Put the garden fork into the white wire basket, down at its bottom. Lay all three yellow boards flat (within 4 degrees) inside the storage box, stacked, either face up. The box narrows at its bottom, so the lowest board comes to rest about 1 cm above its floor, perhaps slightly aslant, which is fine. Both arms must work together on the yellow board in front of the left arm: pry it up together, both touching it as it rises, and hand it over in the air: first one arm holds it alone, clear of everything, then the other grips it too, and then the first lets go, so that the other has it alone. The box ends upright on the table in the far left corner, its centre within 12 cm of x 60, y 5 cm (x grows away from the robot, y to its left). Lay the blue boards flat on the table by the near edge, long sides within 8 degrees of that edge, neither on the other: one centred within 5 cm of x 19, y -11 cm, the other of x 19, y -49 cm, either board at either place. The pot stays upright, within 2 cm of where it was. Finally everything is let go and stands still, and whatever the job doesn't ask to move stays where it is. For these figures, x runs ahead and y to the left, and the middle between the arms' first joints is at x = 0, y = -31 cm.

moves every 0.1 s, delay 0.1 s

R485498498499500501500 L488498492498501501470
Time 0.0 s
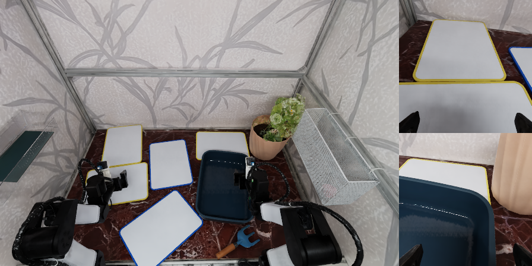C546 R555697381496538593599492507092 L402699378492538592599492512092

R470495495497499502500 L475496485495501501470
R459493494496499503500 L465493478494502502483
R473489497498501503500 L476493483495503502500
R476490498498504503500 L481501482493506502471
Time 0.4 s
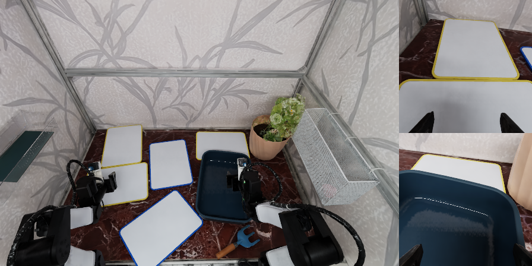C546 R543697379490541591599493514092 L391696373487540591598493517062

R473494496497504503500 L480508481491507502471
R463494495496503503500 L471506478491507502484
R474493498498503503500 L479499485495506502500
R477496498497505502500 L482499488496508503473
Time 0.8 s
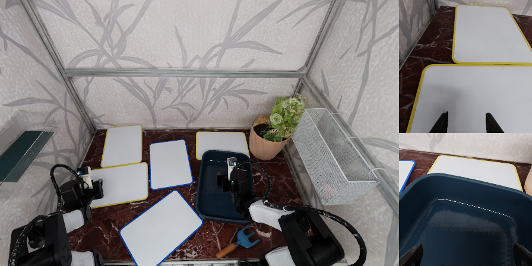C546 R531695377488543590599496516092 L382701366488549586599495516034

R474501496496505502500 L480501487496509503473
R464502495495503502500 L470503483495507503487
R473502497496503502500 L478502488497507503500
R476502497496504502500 L483509489496508502495
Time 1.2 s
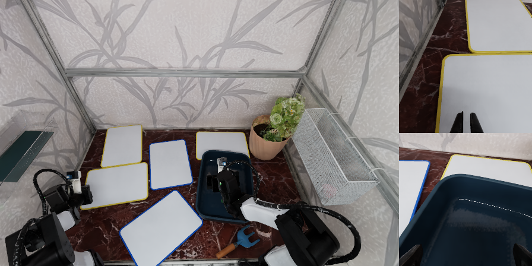C546 R522695375487546588599498516092 L374702361489553584599497514005

R473503496496505502500 L483514488495509502495
R463503495495503502500 L473517485494507502500
R472502497496503502500 L480509490496506502500
R475502497496504502495 L488508494498507502500
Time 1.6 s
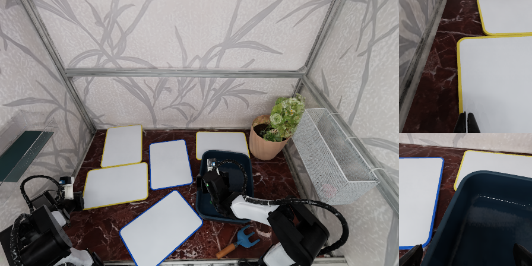C546 R509695373484549586598501518092 L365709355491559580599499512000

R473504496496504501495 L493509497498507502500
R463504494496503502500 L490513496498506502500
R472503496497503501500 L491508497499504501500
R475504496496504501500 L495501500501504501500
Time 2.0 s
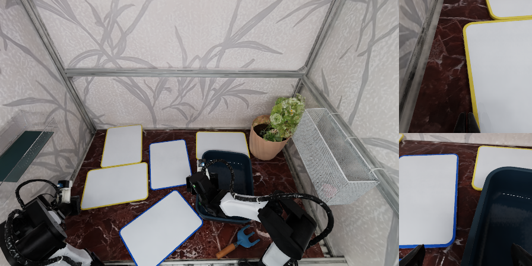C546 R497696371482552584598504518087 L364714353494563578600500508000

R473504496496504501500 L497495503502504501500
R463505495496503501500 L498494504502503501500
R472505495497502501500 L498495503
R474506495496503500500 L499496503
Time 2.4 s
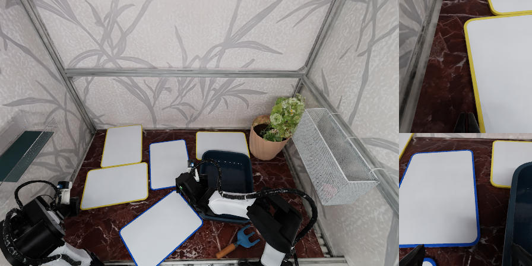C546 R486697369480554582598507519087 L363713353494562578600501506000

R473506495496503500500 L499496502
R463505495496503501500 L499498501
R472506494497502500500
R475507494496502500500
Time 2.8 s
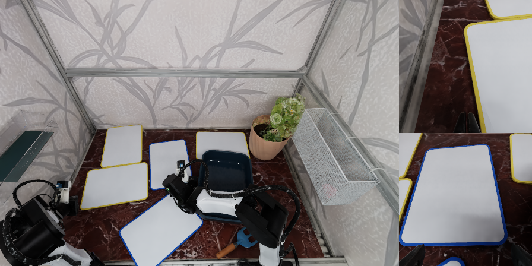C546 R474698368478557579598510520087 L363712354495561579600501505000

R474508495496503499500
R464508495496502500500
R472508494497502499500
R474510493496502499500
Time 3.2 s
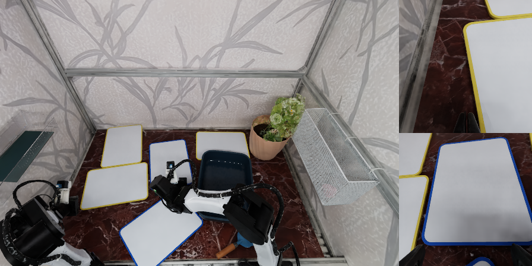C546 R463700366476559577597513520087 L363713354495561579600501505000

R473511494496502499500
R464511494496502500500
R474510493497502499500
R475513492496501498500
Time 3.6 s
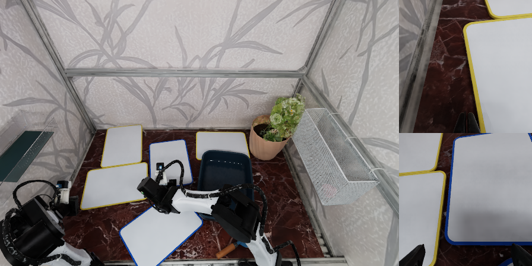C546 R452702364474561575597516520087 L363713354495561579600501505000

R474515493496501498500
R467516495496501499500
R475517493496501499500
R481518492496501498500
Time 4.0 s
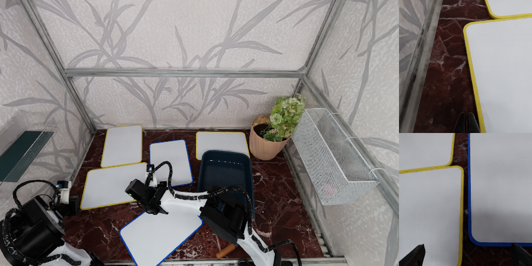C546 R443704363473562574596518520087 L363713354495561579600501505000

R485517493496501498500
R484515495496501499500
R486515494496500499500
R489514494497500498500
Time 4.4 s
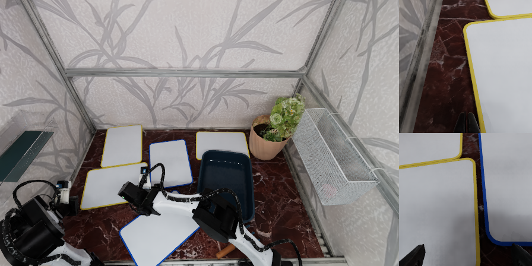C546 R436707362473564572596519519087 L363713354495561579600501505000

R491513494497500498500
R491512495498500498500
R492512495498500498500
R493512495498500498500
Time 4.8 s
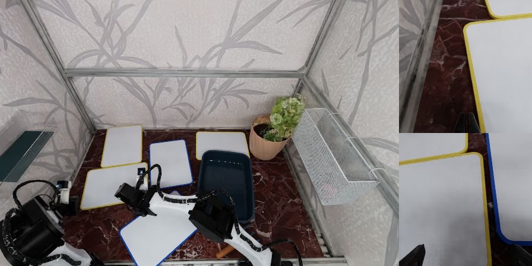C546 R433709361472565571596520519087 L363713354495561579600501505000

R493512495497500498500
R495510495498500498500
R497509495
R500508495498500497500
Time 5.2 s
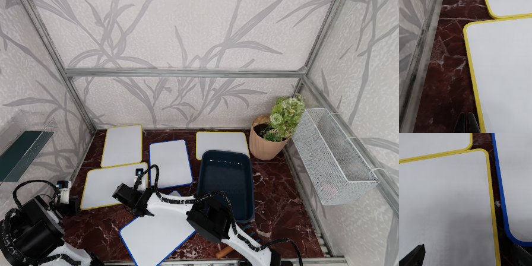C546 R432710361472566570596520519087 L363713354495561579600501505000

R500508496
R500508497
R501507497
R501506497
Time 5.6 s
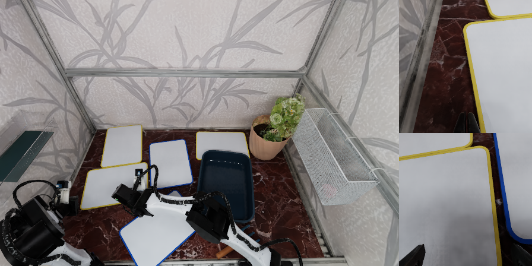C546 R432711360473567569596519519087 L363713354495561579600501505000

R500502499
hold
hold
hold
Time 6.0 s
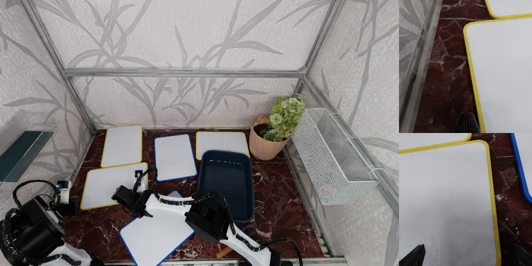C546 R432712360474568569596518519087 L363713354495561579600501505000

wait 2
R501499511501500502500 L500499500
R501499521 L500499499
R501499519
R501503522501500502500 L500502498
